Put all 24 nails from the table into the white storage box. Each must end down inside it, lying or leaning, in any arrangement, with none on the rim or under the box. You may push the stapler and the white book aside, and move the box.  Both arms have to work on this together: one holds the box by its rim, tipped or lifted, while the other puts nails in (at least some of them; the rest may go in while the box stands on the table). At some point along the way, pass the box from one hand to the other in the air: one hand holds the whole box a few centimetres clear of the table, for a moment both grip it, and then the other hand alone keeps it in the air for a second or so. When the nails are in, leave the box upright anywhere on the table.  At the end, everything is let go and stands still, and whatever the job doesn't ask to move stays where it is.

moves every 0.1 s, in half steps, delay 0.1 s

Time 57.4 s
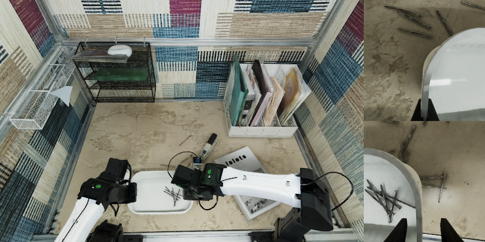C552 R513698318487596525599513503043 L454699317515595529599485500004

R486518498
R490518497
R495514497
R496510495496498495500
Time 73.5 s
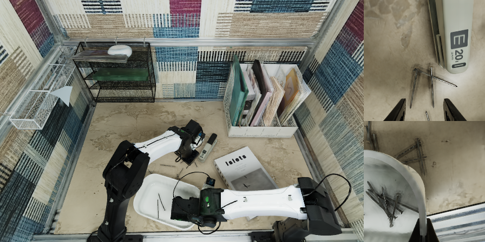C552 R517700301496596528594513468004 L510715363518597517570499429047

L496546495498506501500
L499536496
L499532496
L499532496
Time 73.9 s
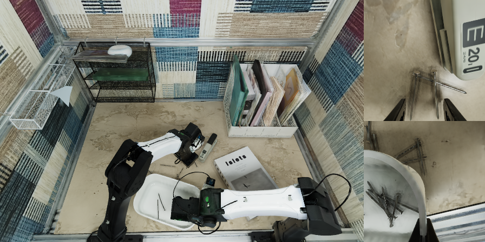C552 R517700301496596528594513468004 L509720363518597517568500427047

L498530494498500501491
L495526494498500501491
L494522492497500502460
L493522491497500502460
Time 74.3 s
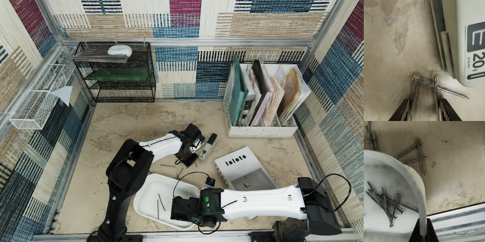C552 R517700301496596528594513468004 L510721364519597517568500427030

L493522488497500502478
L493522488494500502495
L493522488494500502495
L493522488495500504495
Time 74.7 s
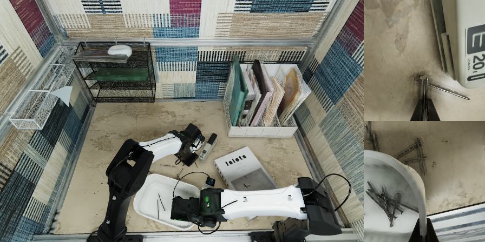C552 R517700301496596528594513468004 L510721364519597518568500427005

L493498488
L493474488
L493444488
L494412489
L499400498
L501398502
L499426498
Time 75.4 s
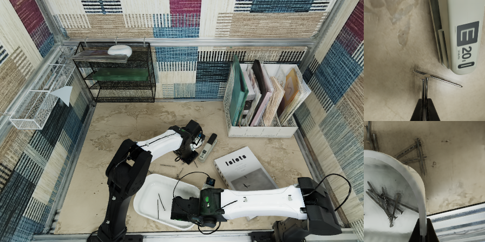C552 R517700301496596528594513468004 L509715363516598514568499427005

L498458494
L498472494
L500472497
L499472498
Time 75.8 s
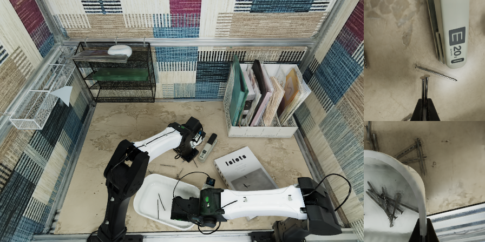C552 R517700301496596528594513468004 L509711363516598514568499427005

L499472498
L499472498
L500472497
L500474497
L500478500
L499490498
hold
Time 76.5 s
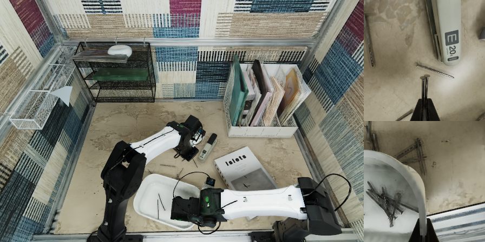C552 R517700301496596528594513468004 L509708363518597516568500427005

L499506498
L498504501
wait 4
L497484492
L492466483
L478418462498500501495
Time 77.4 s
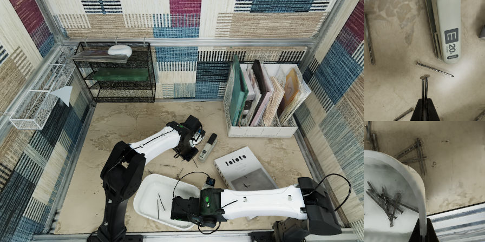C552 R517700301496596528594513468004 L508708363517597515568499427005

L468372446497500502495
L460340430495502507495
L458330421493502508495
L439372390487502513495
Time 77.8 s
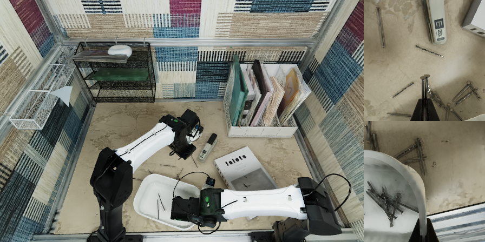C552 R517700301496596528594513468004 L505689356517597515568499427005

L417416362482500519495
L402464340477500523495
L396490335479500524495
L403520347482500522495
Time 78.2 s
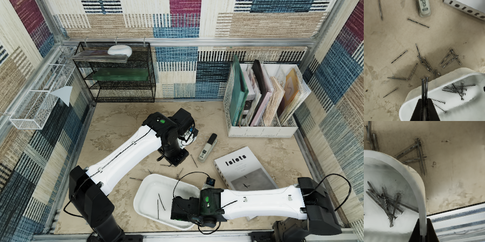C552 R517700301496596528594513468004 L495674337513599509567498426005

L412534366485498520495
L438580409488498517495
L460618445491496515495
L483634478495496509495
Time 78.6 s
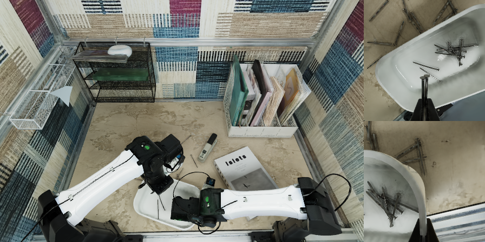C552 R517700301496596528594513468004 L481681314503600499567497426005

L502626499
L514586514509500495495
L519558518512500493495
L518530519511500494514
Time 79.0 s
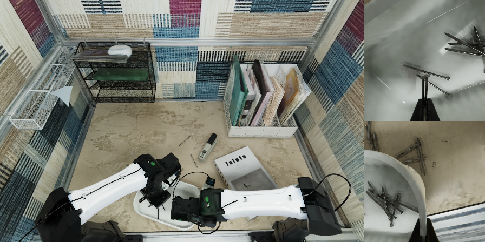C552 R517700301496596528594513468004 L478700311499600495568497427005

L511518514508500497513
L512488521504500499510
L513466526
L524418547501494502500
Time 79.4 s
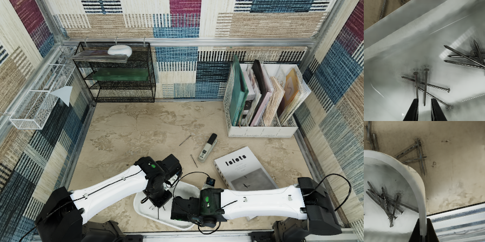C552 R517700301496596528594513468004 L480702313502600499568497427016

L533380565501488504500
L541388587499482506500
L540416593495478509500
L535490592490476513500
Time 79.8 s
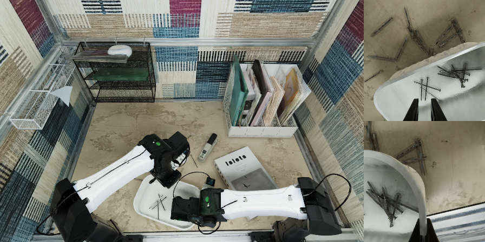C552 R517700301496596528594513468004 L490683326507600504572497431016

L536542594488476514500
L533602584490476510500
L535634580495474507500
L531640565500480503500
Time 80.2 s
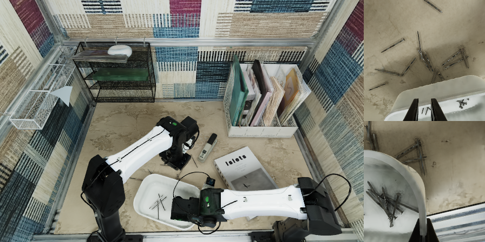C552 R517700301496596528594513468004 L496690340502600498580498440016

L528636555503484500500
L521606540504490499500
L513578530506494498500
L507544522506496498500
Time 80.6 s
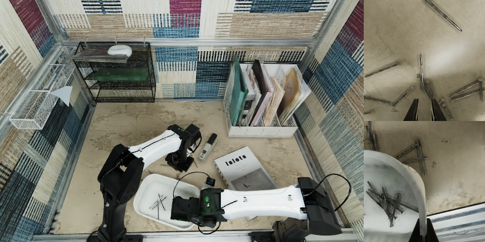C552 R517700301496596528594513468004 L499708346500600497584498446016

L502526516
L499520511
L497518505
L494520502
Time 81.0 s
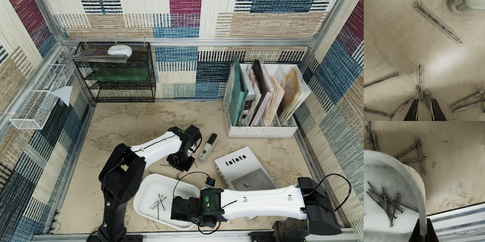C552 R517700301496596528594513468004 L501711348503600500584497447016

L493518501
L493518501
L493512501
L494506499
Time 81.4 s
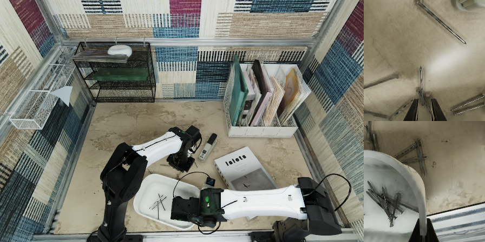C552 R517700301496596528594513468004 L501713348502600499585498447016

hold
hold
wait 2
L502502506500494500500
L504506512500488500500
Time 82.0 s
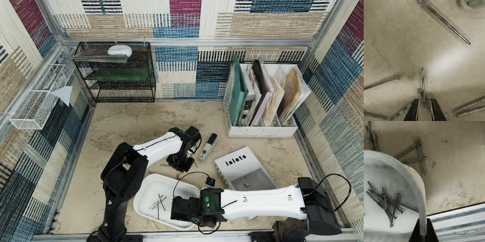C552 R517700301496596528594513468004 L500714348501600499585499447016

L504522512500490500500
L504532512502492499500
L506532511
L505530506
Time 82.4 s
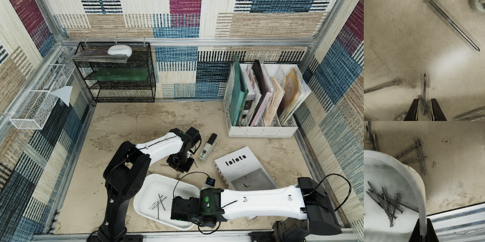C552 R517700301496596528594513468004 L500717349500600498587499451016

L505526506
L505524506
L504520505
L504518505
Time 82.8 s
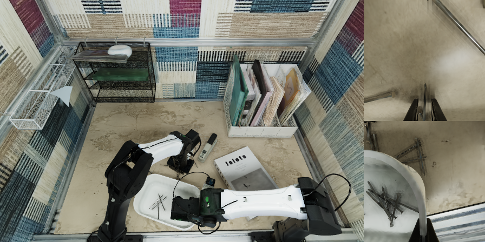C552 R517700301496596528594513468004 L500721349501600499588499452016

L501518502500500500483
L501518502500500500483
L502520499499500498494
L500520497
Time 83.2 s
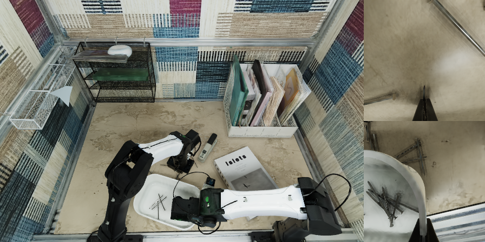C552 R517700301496596528594513468004 L500721350501600500588499452002

L500488497
L500456497
L500418497
L504382502
L505402503
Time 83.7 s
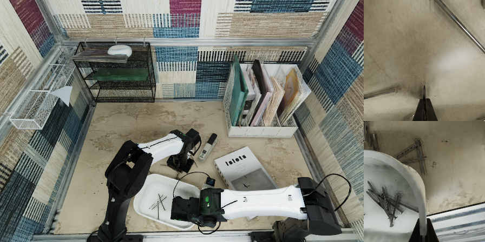C552 R517700301496596528594513468004 L500718350499600498588500452002

L500436497
L496470488
L497482490
L499482493
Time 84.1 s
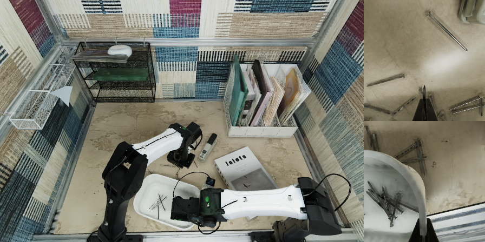C552 R517700301496596528594513468004 L501710350500600499588499452002

L501482494
L501482494
L502482496
L502482496
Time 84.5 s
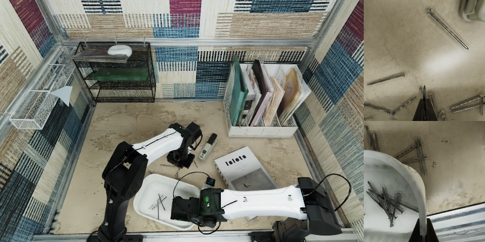C552 R517700301496596528594513468004 L500710350500600499588500452002

L503484498
L503486500
L504492502
hold
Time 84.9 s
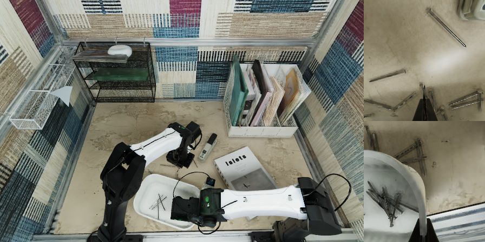C552 R517700301496596528594513468004 L500708350500600500588499452002

hold
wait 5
L500480497500514500498
L497460492500528500498
L493436488500564503498
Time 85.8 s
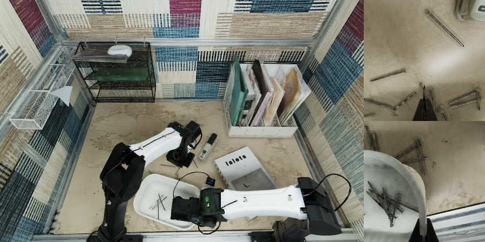C552 R517700301496596528594513468004 L501707350501600500587499450002

L490416480500594503498
L483404472501616502498
L476402463500628503498
L458418427498606504498
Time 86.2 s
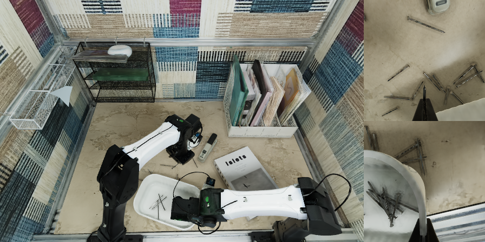C552 R517700301496596528594513468004 L500695349502600500561499421002

L444434399497582505498
L425464363497552505498
L414488346495532507498
L421530361497516505498
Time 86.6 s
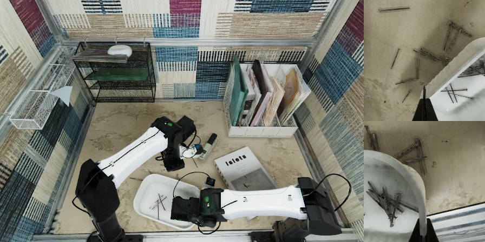C552 R517700301496596528594513468004 L491684334502600500528500404002

L435558385498508504498
L459592428
L481608459
L497592487
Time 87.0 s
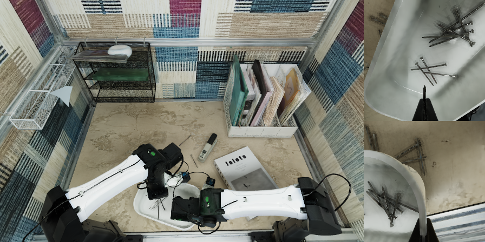C552 R517700301496596528594513468004 L480690315499600497522497402002

L507568499506500495498
L512534509508500494516
L511520507506500495516
L508492517505502496512
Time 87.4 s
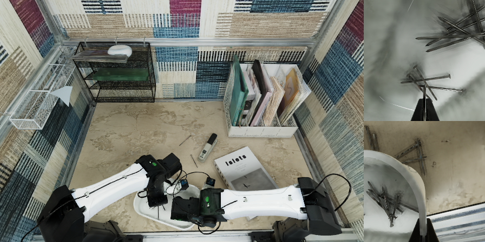C552 R517700301496596528594513468004 L479702313500600497523497403010

L504470525
L506422553501512502500
L509386577500522503500
L506398602497532505500
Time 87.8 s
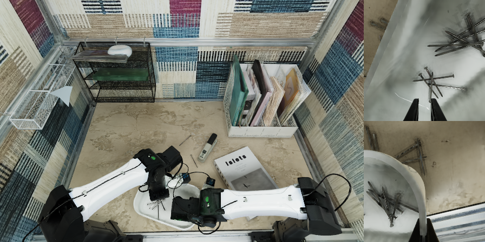C552 R517700301496596528594513468004 L482693319503600501522500402016

L498426608495538509500
L492498610488544514500
L497548612487548513500
L501608601490548510500
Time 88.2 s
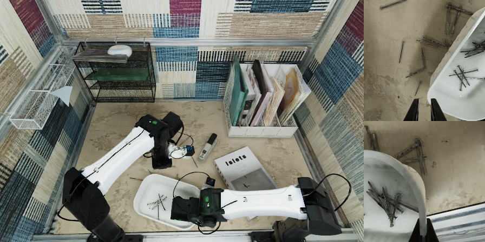C552 R517700301496596528594513468004 L484681341504600502509502400016

L506640595494548505500
L511646575498540501500
L511644563502532499500
L510614538503522498500
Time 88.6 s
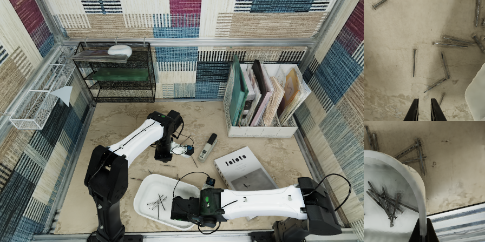C552 R517700301496596528594513468004 L484700354499600496491496400016

L508586527503514498500
L507552515503508498500
L505534509502506499500
L498528501
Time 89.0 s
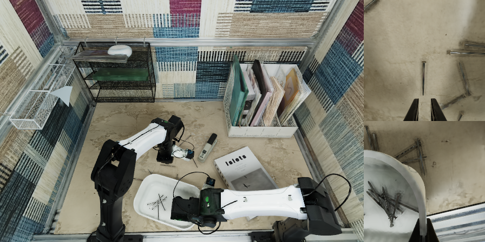C552 R517700301496596528594513468004 L485710358501600499485499401016

L495526494
L494526492495504504500
L493526491495502504500
L494522492495502504500
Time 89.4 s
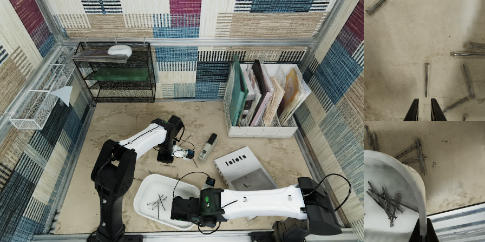C552 R517700301496596528594513468004 L486711358501600500484500401016

L496516495
L497508500
hold
hold
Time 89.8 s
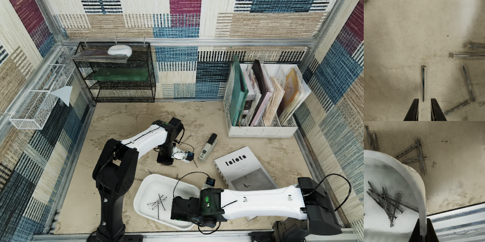C552 R517700301496596528594513468004 L485713358500600498484498401016

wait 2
L498518501
L500536503500496500500
L500544503
L501540504
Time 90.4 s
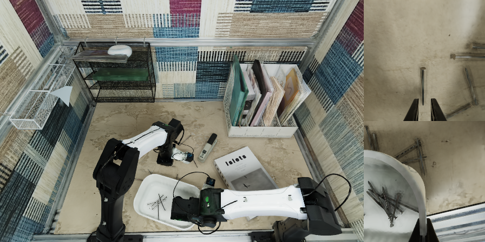C552 R517700301496596528594513468004 L485717357500600498484498401016

L503526508
L505518509
L505516509
L504518505
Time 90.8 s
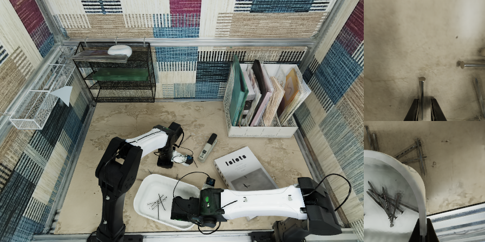C552 R517700301496596528594513468004 L485721357500600498484498401016

L502518503500498500483
L501518502500498500483
L500520497497498500495
L501520494
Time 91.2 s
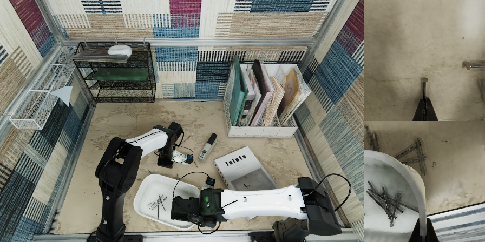C552 R517700301496596528594513468004 L485721358500600499484499401002

L501488494
L501456494
L502418496
L503384500
L503406500
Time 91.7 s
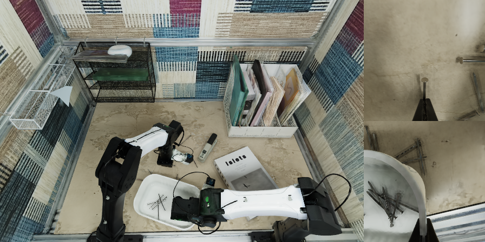C552 R517700301496596528594513468004 L485717358499600497484497401002

L499440493
L497468487
L500480490
L502480493
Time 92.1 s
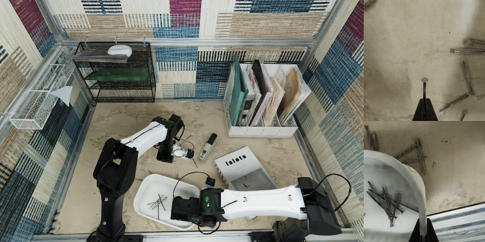C552 R517700301496596528594513468004 L485711359499600497484497401002

L501480494
L502480496
L502480496
L502480496
L503482498
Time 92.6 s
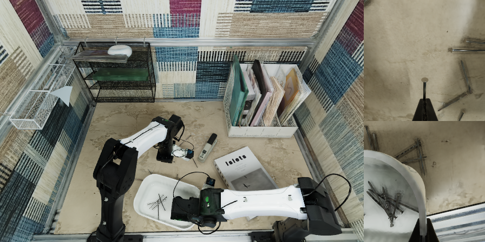C552 R517700301496596528594513468004 L485710358499600497484497401002

L504486499
L504494499
L504500499
L506500501
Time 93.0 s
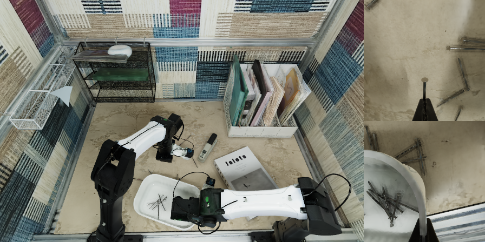C552 R517700301496596528594513468004 L484708358500600498485498401002

L504500502
hold
hold
hold
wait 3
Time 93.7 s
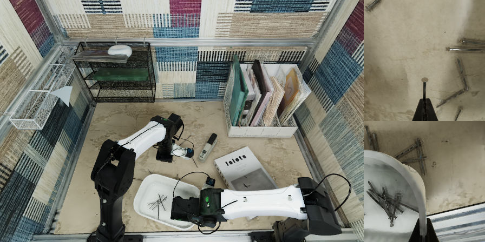C552 R517700301496596528594513468004 L485708358500600498485498401002

hold
hold
hold
L499484488
L497466477
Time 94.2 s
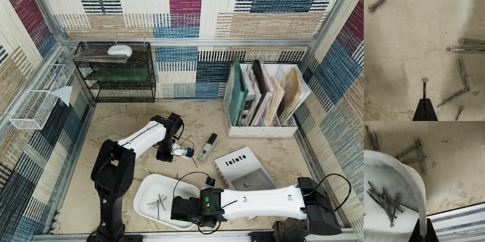C552 R517700301496596528594513468004 L485708358500600498485498401002

L493420449
L491376431
L489364392
L482378364
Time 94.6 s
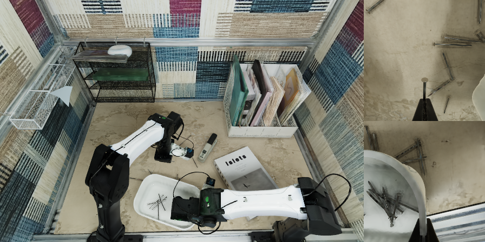C552 R517700301496596528594513468004 L484697352501600499485499401002

L474432345495476504498
L466480341489454506498
L469514367488418507498
L476524392491392505498
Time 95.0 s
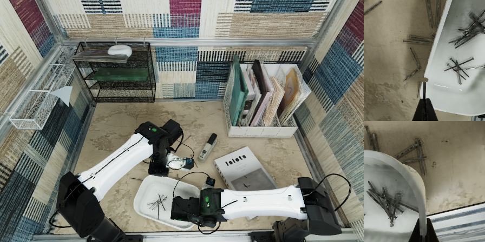C552 R517700301496596528594513468004 L483683330502600500494501400002

L484540421497372502498
L488558436498364501498
L492580461501374502498
L500596480504388499498
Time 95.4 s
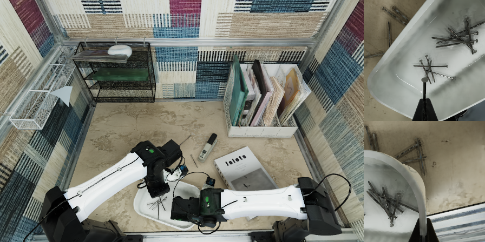C552 R517700301496596528594513468004 L479689315499600497547497412002

L506582498506422498498
L509564505509452495498
L516534513511476494516
L511522511509488495516
